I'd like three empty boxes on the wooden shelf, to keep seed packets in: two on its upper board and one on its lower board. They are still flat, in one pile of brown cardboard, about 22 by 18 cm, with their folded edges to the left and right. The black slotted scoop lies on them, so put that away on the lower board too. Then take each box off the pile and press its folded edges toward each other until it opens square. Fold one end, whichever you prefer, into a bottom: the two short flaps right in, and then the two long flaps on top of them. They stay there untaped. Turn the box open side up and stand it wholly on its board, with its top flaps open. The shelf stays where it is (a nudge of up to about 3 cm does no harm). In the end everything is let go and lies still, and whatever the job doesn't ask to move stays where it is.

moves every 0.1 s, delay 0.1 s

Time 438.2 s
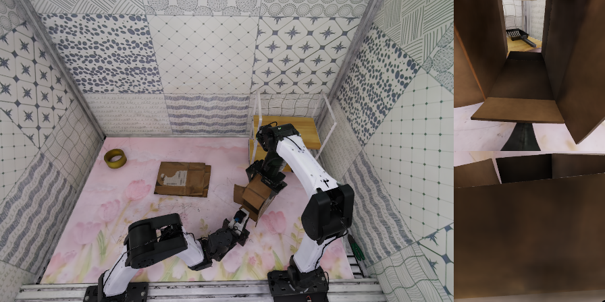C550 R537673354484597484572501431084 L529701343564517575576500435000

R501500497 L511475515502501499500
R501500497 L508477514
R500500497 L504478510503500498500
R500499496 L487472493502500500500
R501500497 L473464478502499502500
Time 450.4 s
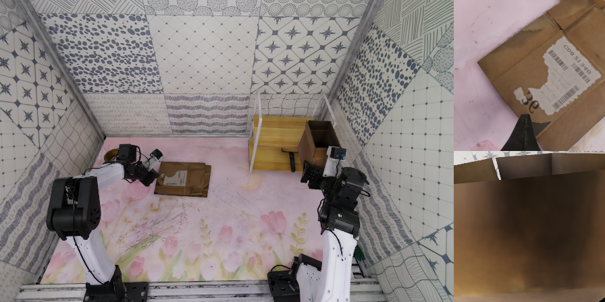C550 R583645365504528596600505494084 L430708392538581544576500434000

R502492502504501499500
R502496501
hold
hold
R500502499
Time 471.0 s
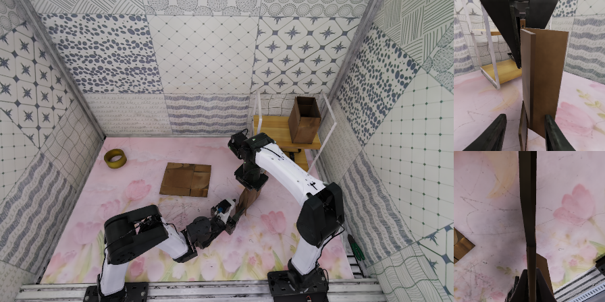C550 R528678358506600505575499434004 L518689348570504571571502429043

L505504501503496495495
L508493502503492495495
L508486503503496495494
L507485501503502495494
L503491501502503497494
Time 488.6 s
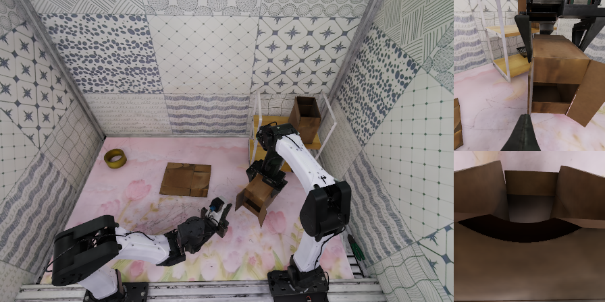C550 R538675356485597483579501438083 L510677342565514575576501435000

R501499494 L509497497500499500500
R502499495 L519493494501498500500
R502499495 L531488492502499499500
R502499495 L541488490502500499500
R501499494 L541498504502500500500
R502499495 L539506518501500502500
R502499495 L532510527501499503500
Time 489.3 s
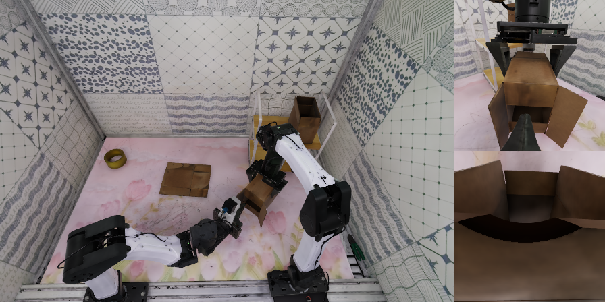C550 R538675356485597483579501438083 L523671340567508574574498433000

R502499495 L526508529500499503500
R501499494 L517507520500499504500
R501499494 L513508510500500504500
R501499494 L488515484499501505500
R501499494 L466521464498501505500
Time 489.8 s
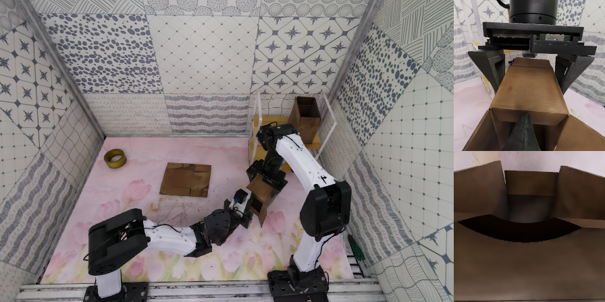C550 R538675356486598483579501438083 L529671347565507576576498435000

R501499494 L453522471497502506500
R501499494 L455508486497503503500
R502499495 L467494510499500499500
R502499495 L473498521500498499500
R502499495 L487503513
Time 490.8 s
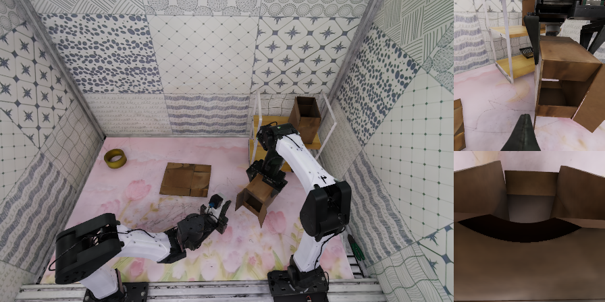C550 R538675356485597483579501438083 L509677345564514576577500436000

R502499495 L502502498
R502499495 L501502499
R502499495 L500502499
R502499495 L500502500
R502499495
R502499495
R502499495
R502499495
R502499494
R502499494
R502499494 L499502509
R502499494 L498502519
R502499494 L510502526
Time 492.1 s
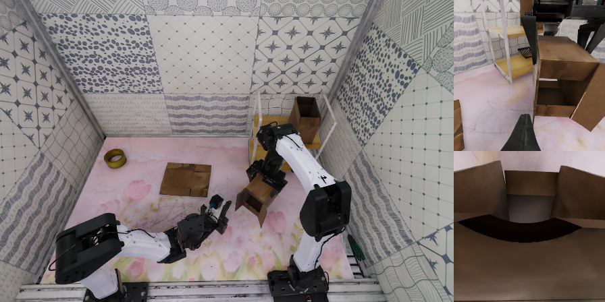C550 R538675356485597483579501438083 L509678345564514575576501435000

R502499494 L523499531
R502499494 L537495509
R502499494 L541496488
R502499494 L537499481
R501499495 L537501485
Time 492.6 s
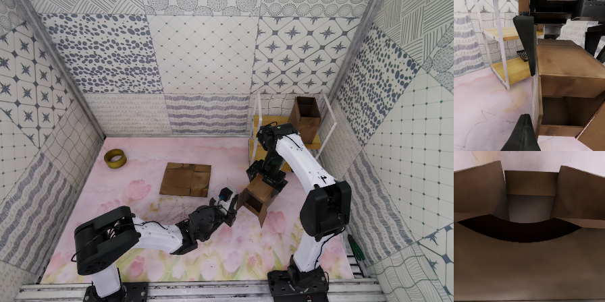C550 R538675355486597482579500438083 L518678350565513575575501434000

R500499496 L528500499
R500499497 L521501508498497500500
R500499497 L512501509498497501500
R500499497 L508502507498497500500
R499499495 L504501479
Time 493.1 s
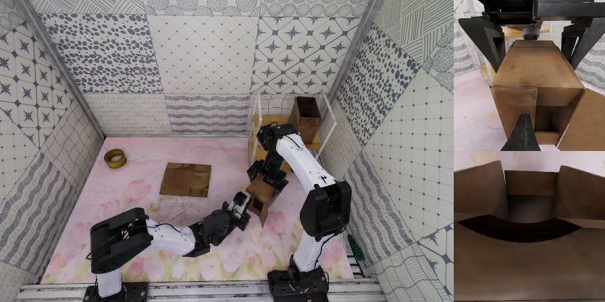C550 R539675356487598483579500438083 L528678348566514574575502434000

R498499494497500501500 L502501452
R499499494 L512501435
R501499495 L519495434499498498500
R503500495 L531486463500494495500
R503500495 L541487487499492496500
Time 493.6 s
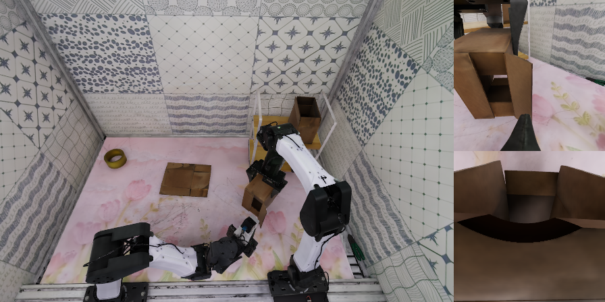C550 R538675355485597483578501438083 L534680325569515570571503429000

R503500495 L542495516499492498500
R503500495 L535505533498494501500
R503500495 L516508532498495503500
R503500495 L503507525498497503500
R503500495 L488506514
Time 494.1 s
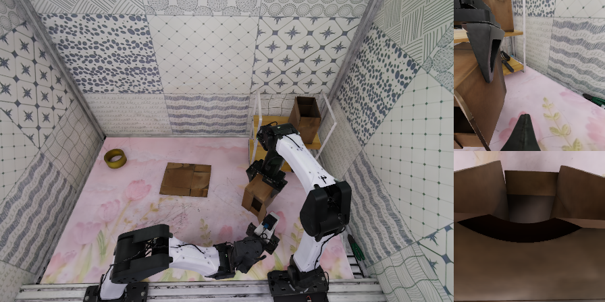C550 R538675355485597483579501438083 L548677330565512575575501434000

R502500495 L480503509
R502500495 L469502509
R502500495 L462489514500500497500
R502499495 L465478519501499493500
R503500492497500499500 L468476524501498493500
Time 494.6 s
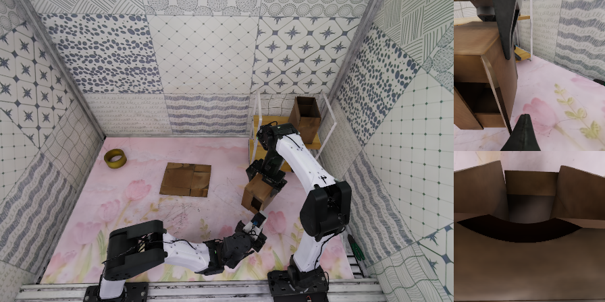C550 R537675356484597484578502438083 L538684333565519573574504433000

R503500492496500499500 L480478527501498493500
R503500492497500499500 L491482525501500495500
R503500492496500499500 L499484521502500496500
R503500492497499499500 L503485517502500496500
R503500492497500499500 L505485512502501496500
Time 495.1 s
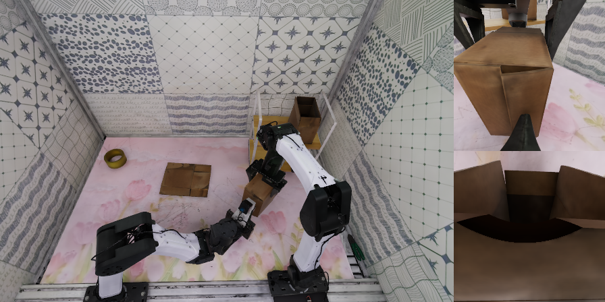C550 R537674356484597483578502438083 L531682343564517575576503435000

R503500493497500499500 L507485509501501496500
R503500493497500499500 L482495486501500497500
R502500493497500499500 L457503464
R502500493497500499500 L459502467
R501499494 L479487481502498494500
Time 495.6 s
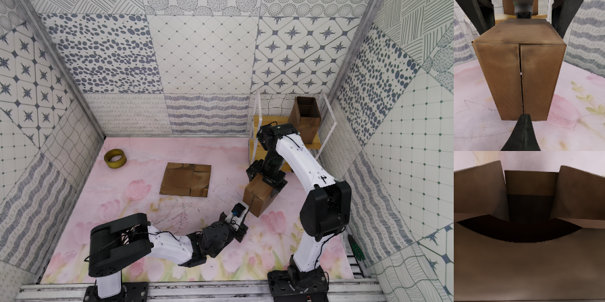C550 R538675356485597483578501438083 L523686338565520573574504433000

R501499494 L498475500503497491500
R501499495 L499480504502497493500
R501499495 L499484504501497495500
R501498495 L499485504501497495500
R501498495 L499487503501498496500
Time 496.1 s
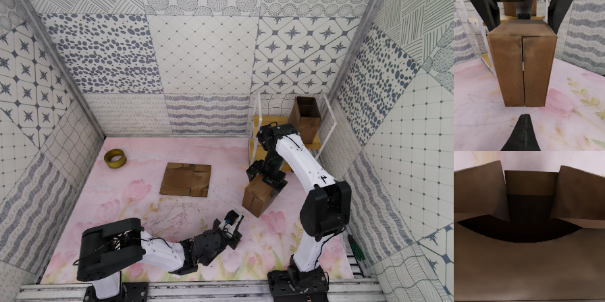C550 R538675355485597483578501438083 L520684335565517574574503433000

R501498495 L500489503500499496500
R501499495 L501493502
R501498495 L502496501
R501498495 L502499500
R501499495
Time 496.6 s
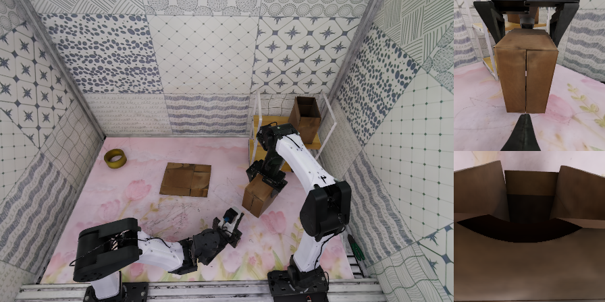C550 R538675355485597482578501438083 L520681335565514575575501434000

R502499495
R502498495
R508489495506495498500 L491511505496503505500
R514480495514491497500 L481521511492507510500
R521466495527486495500 L463530523488508514500
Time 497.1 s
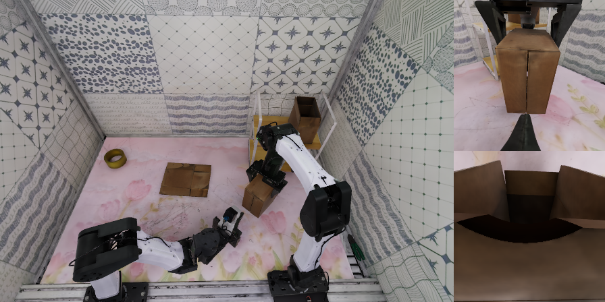C550 R538674355486598484579502439083 L519681336565515574575500434000

R524455498537483495500 L449539527484508517500
R524453504543482493500 L443545529483509519500
R522455514546482493500 L443547527482510520500
R518459528550483491500 L444547525481511520500
R514458541553483491500 L445548522481512519500
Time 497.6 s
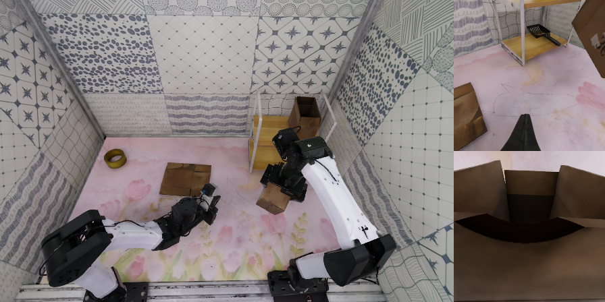C550 R549658343493599515590513458083 L497687356561534572576500435000

R509454552557485490500 L446545522481512518500
R507447559560486489500 L448538524482512517500
R503442565562489488500 L449535525482512516500
R502436568564492488500 L448540525481511516500
R499433571565495488500 L447547522478511517500
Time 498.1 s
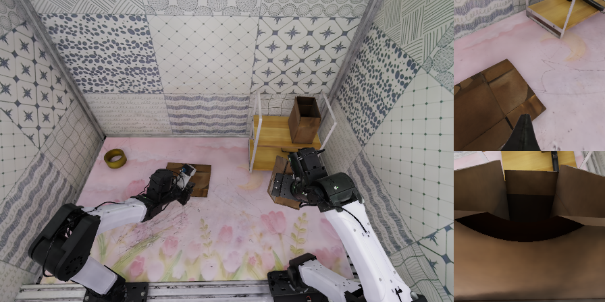C550 R556652345500582557598511485083 L471695375553556564576503435000

R498430570565498488500 L446548520477510516500
R494436566561499490500 L446544522478510515500
R491443561559500491500 L446541523479508514500
R490453551550501494500 L457535521483507510500
R490460543543501497500 L468530517486505506500
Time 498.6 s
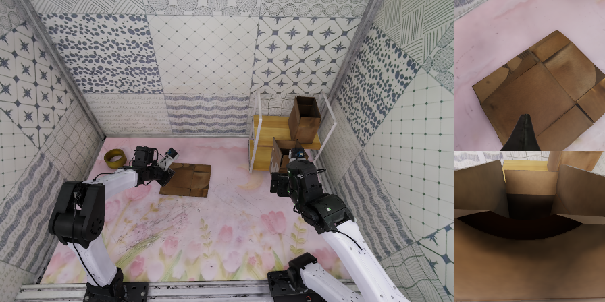C550 R556652357505556583600495497083 L446703395541575553575505434000

R492456535537502501500 L486525502489506503500
R495448528533503505500 L498522492490506501500
R496438524531503509500 L505520485491506500500
R496442520528503510500 L506519486492505499500
R496447518525502510500 L506518489493504498500
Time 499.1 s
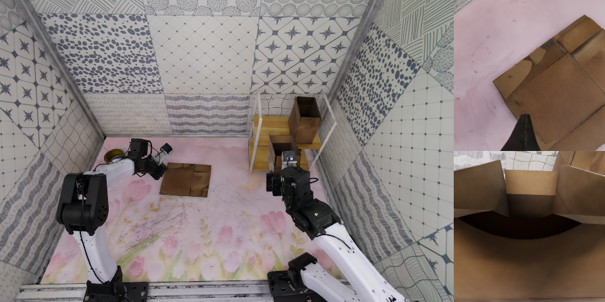C550 R555654363508544590599486498083 L439706400538579548574505433000

R496450517524502510500 L506517490494504498500
R496452516523502510500 L505515491495503499500
R496455514521501509500 L503510494496502499500
R496460513519501509500 L501505496
R495464511517500508500 L500502498
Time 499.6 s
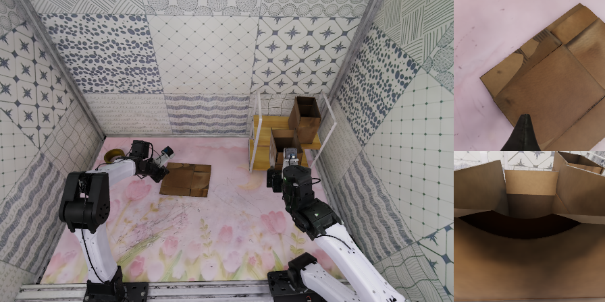C550 R555650364509537593599488496083 L440710397540581543572501431000

R495468510515500508500
R496473509513500507500
R497477507511500506500
R497481506509500505500
R497486504507500504500
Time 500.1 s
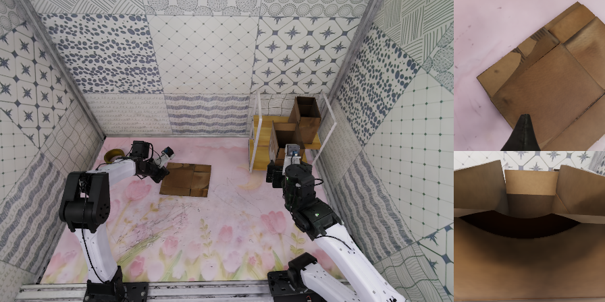C550 R555644366507529595600492495083 L440710397541581542572500430000

R498490503505500503500
R499494502503500501500
hold
hold
R500503500
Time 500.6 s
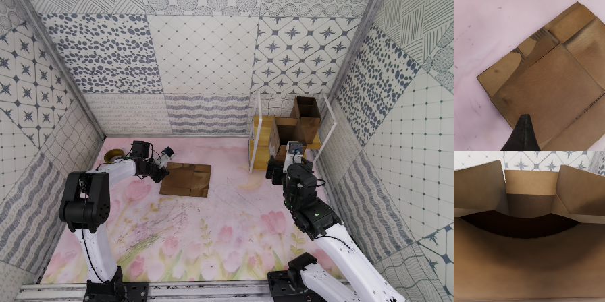C550 R554641367507523597600495494083 L440710397541581542572500430000

R500503500
R500502500
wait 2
R497499512501498501500
R494496525503496502500
R494497546505495502500
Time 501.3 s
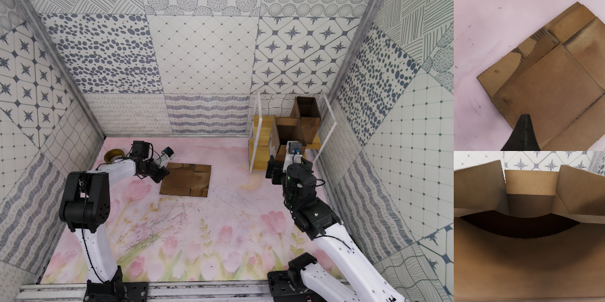C550 R554641368507523597600496494083 L440710397541581542572500430000

R495498561506495501500
R495499569506495501500
R494495570506495501500
R495483569509495502500
R496480570510496503500
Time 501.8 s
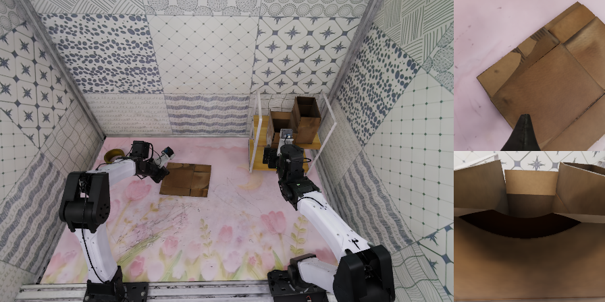C550 R556652393509529595600493493083 L440710397541581542572500430000

R498486565509497502500
R498494560507497502500
R497496543506497501500
R497496530506497501500
R496496516505497501500
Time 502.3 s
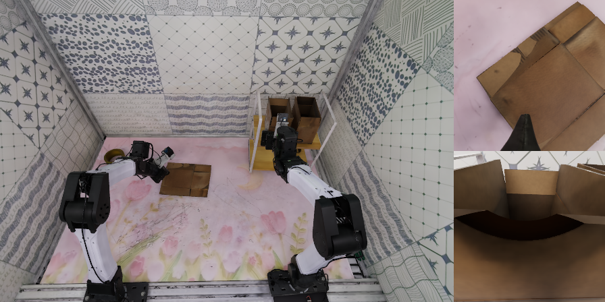C550 R557656415509526596600495492083 L440710397541581542572500430000

R496499510504497501500
R497502506502498500500
R497505505
R498505504
R497506503
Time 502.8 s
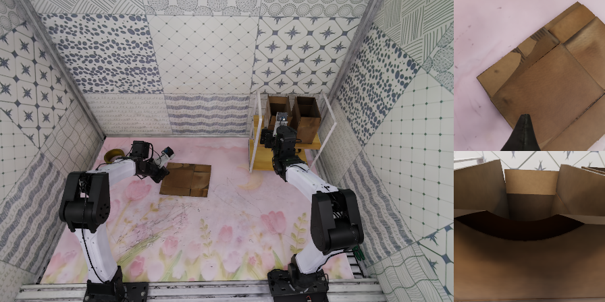C550 R557656417509523597600495492083 L440710397541581542572500430000

R497506502499497500514
R497505502500497500509
R497504502500498500507
R498506502
R498507502
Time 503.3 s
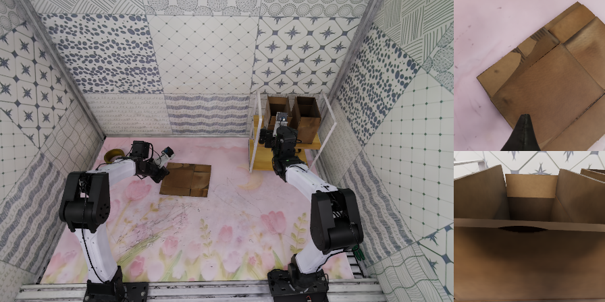C550 R557655418508522597600495493091 L440710397541581542572500430000

R498507501
R499506501
R500503500
hold
hold
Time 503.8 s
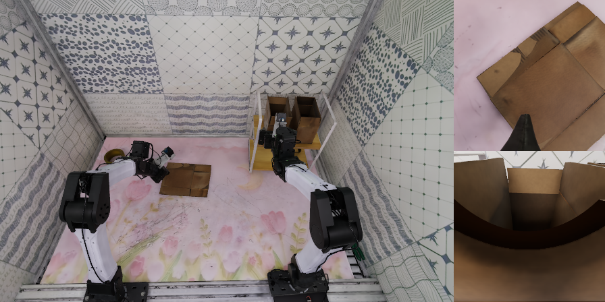C550 R556657418507523597600495494091 L440710397540581542572500430000

hold
R500502488498500500500 L500508500
R500503477 L499516501500499500500
R501501453497501500500 L499522500
R501489435499503500500 L499524499
R483493433492504504494 L499517499
R465506440484505508494 L500509501
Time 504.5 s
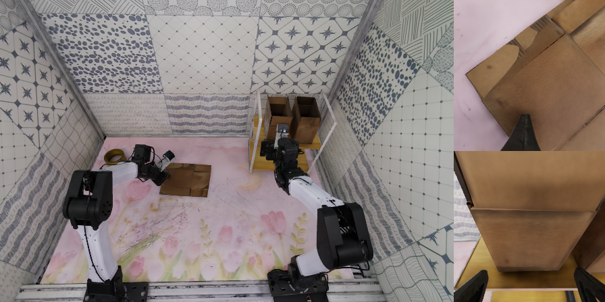C550 R557661404507528596600494494090 L440716397540582541572500430000

R444527460476503512488 L500505500
R436542473471503513488 L499506497
R435542484472504512488 L499506496
R437543489473505511494 L499505496
R440547491474505511500 L499504496
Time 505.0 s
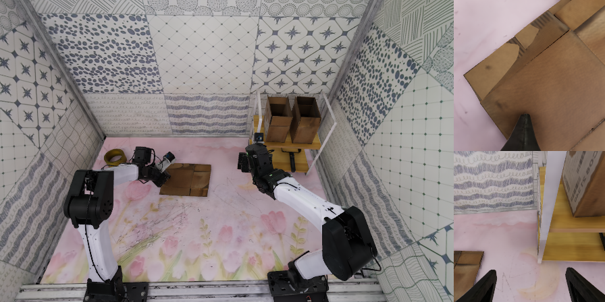C550 R528671392496554584600506500072 L440718397540581543572501430000

R440548492475504511500 L499504495
R440551492476503511500 L499505495
R438553492477501511500 L499505495
R439555492478501511500 L499504495
R441556492479500510500 L499504495
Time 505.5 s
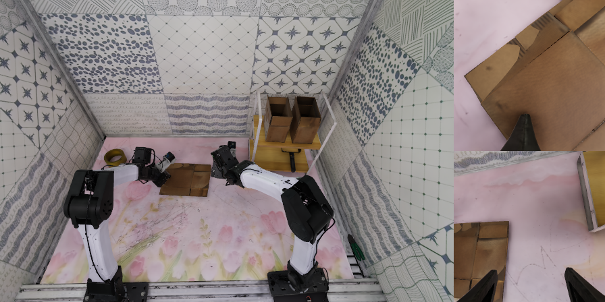C550 R503694391489576564599516497071 L440718398541580544572502430000

R452545493483500507500 L499504495
R462534495488500505500 L499504495
R475520497494501503500 L499504495
R482513500498501503500 L499504495
R486510499499502501500 L499504495
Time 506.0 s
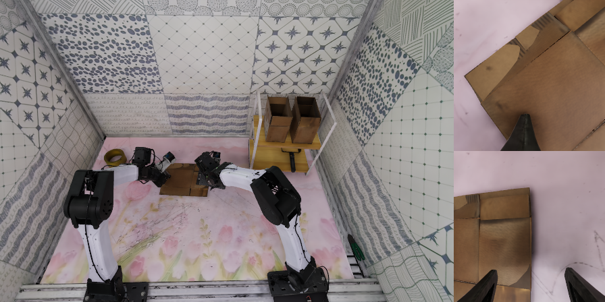C550 R488712389484586549597522495071 L440718398541580544572501430000

R487508500 L499504495
R486505500 L499504495
R487501501 L499504495
R486498502 L499504495
R486497502 L499504495
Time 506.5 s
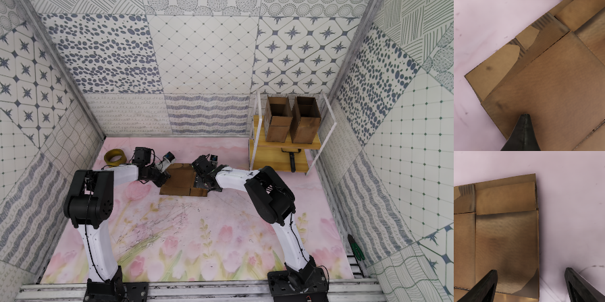C550 R484717389483586548597522494071 L440718398541580544572501431000

R489497501 L499504495
R493497500 L499504495
R497498500 L499504495
R498498500 L499504495
R498498500 L499504495
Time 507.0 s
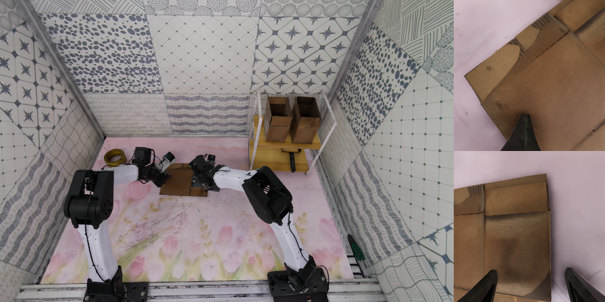C550 R482717389482586548597524494071 L440718398541580544572501431000

R499498500 L499504495
L499504495
R502500499 L499504495
R503501499 L499504495
L499504495
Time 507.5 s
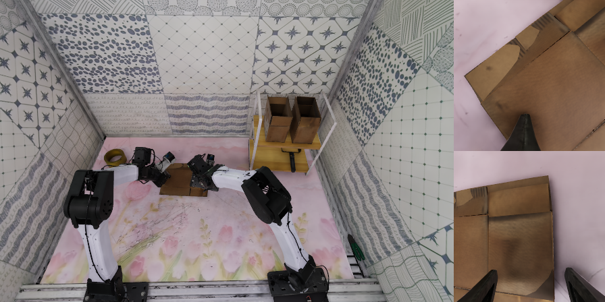C550 R481716389484586549597523493071 L440718398541580544572501431000

L499504495
L499504495
L499504495
R497502500 L499504495
R494503500499501500500 L499504495
R491505501 L499504495
R490505501 L499504495
R491505500 L499504495
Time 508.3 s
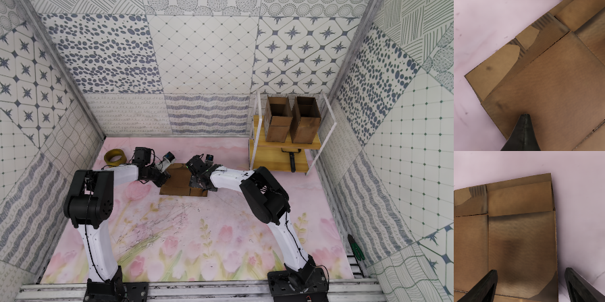C550 R480717390484586549597522492071 L440718398541580544572501431000

R492505499 L499504495
R490504499 L499504495
R489502499 L499504495
R486498499499499505500 L499504495
R483495500500498509500 L499504495
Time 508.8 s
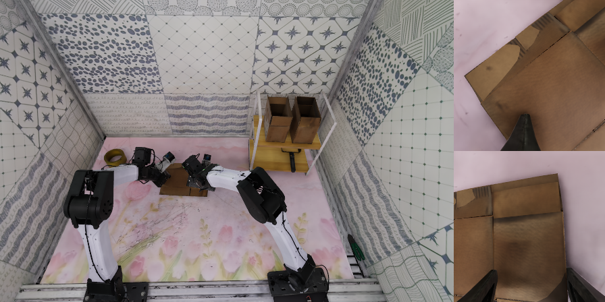C550 R478717390487586549598520491071 L440718398541580544572501431000

R480490499498496517500 L499504495
R478485498497495523500 L499503496
R477479498495493530500 L499502496
R475475497493491535500 L499502497
R475472498493490537500 L499501497
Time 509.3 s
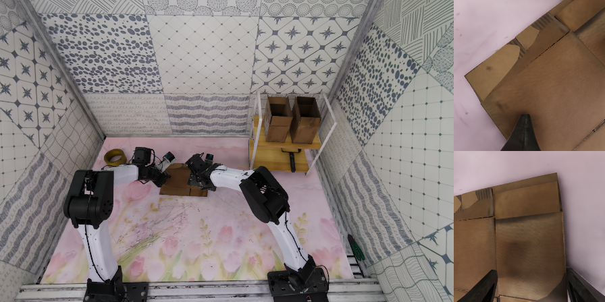C550 R478716390478586546595530490071 L440718398541580544572501431000

R475470498494488538500 L499501498
R475468497495487538500 L499501498
R475466497496486539500
R475464496498485539500 L499501500
R475462496499484540500 L498501500
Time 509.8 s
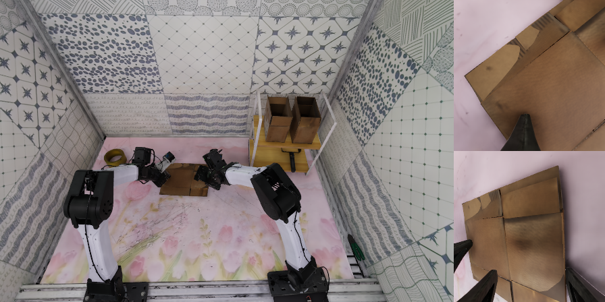C550 R479714391450579536581557488071 L440718398541580544572502431000

R477463495501483539495 L497501501
R480463494502482539495 L498500501
R482465496503482538492 L498501502
R483467497504483537492 L499501502
R483474498505484534492 L500502502
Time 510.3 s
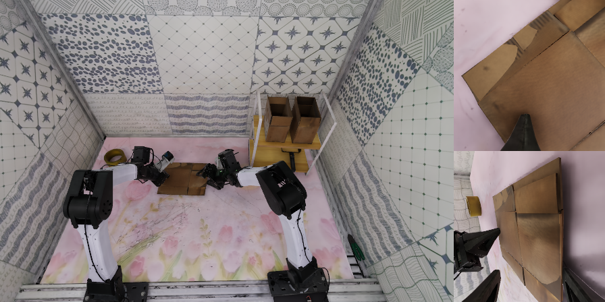C550 R478711392422557526557582490062 L438718398539581544573501432000

R484479497506486532492 L502502501
R484484494505488526492 L502502501
R486488491505491521492 L503501501
R486484491505492515492 L503495502
R486483491505493511492 L503489502
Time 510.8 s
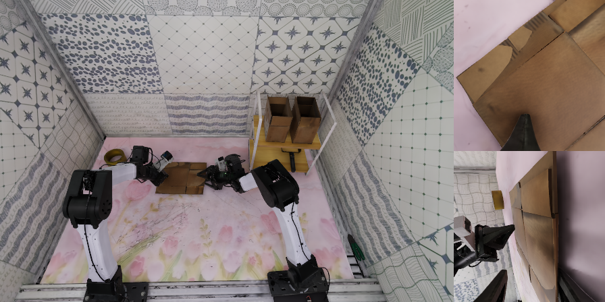C550 R476713393409536521534593491048 L437718398539582543574501433000

R489480491505493508492 L501481502
R491480492505494507492 L499475503
R494481494505494506492 L498470504503502499500
R495481495505495505492 L499467505505502499500
R496482495505495505492 L499464507507502499500
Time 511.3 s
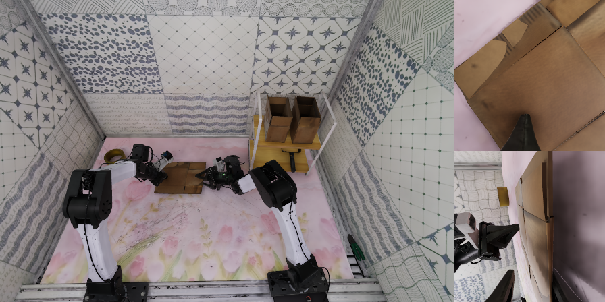C550 R474712392407532519531595492034 L437717396538584538574497432000

R496481496505495505492 L499462509508502499500
R496481496505495505492 L498459513510502499500
R496480496505496505492 L498457515511502499500
R496480496505496505492 L497457515511501499500
R496480496505496505492 L498458515511501498500
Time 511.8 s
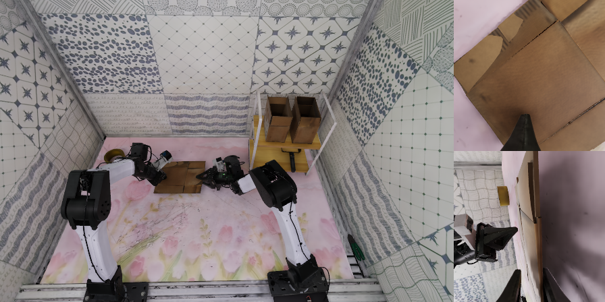C550 R474712391407531519530595491019 L436715394538586535573495432000

R496480496506496505492 L499461515511501498500
R497480496506496505494 L500464515511502498500
R497481497505496504495 L501466514511502498500
R498485497504497503495 L501466515511502498500
R499488498503498502495 L501466515511502498500
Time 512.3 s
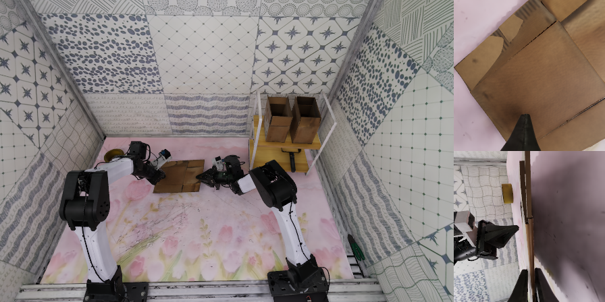C550 R473709391406528518527596495005 L436713394538586535573495432000

R500493498 L501466515512502498500
R501502498 L501469514511502498500
R501503499 L502479510508501499500
L502491507504501499500
R500501501500500499506 L501501503
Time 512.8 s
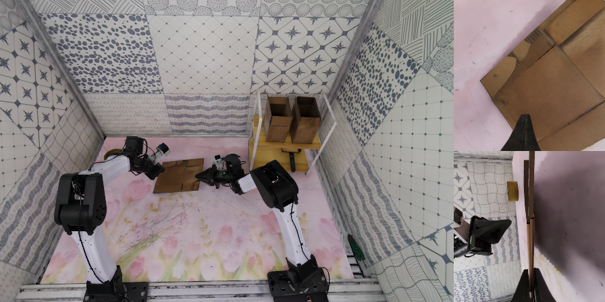C550 R473706390405526517526597497003 L436704398540581542572500431000

L501504500
L500505500
L500505500
L500505500
L500505500
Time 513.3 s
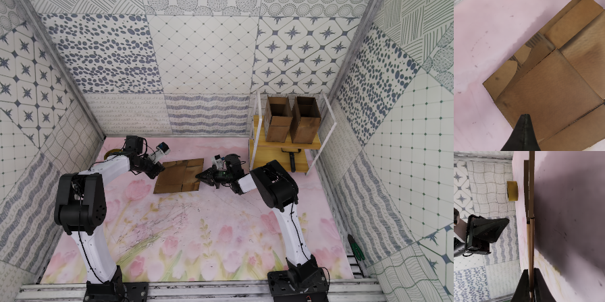C550 R473707390405526517526596498003 L436703398540581543572501431000

L500505499
L500505499
L500505499
L500505499
L500504499
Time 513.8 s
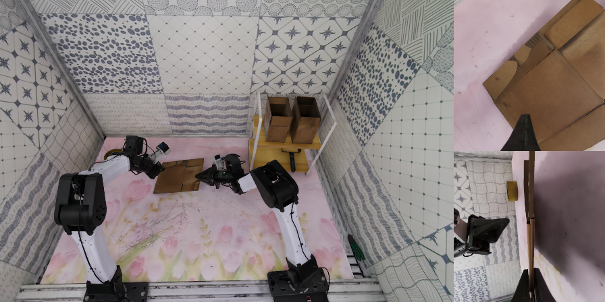C550 R473706390405527517527596498003 L436704398540581543572501431000

L500503500
hold
hold
hold
hold
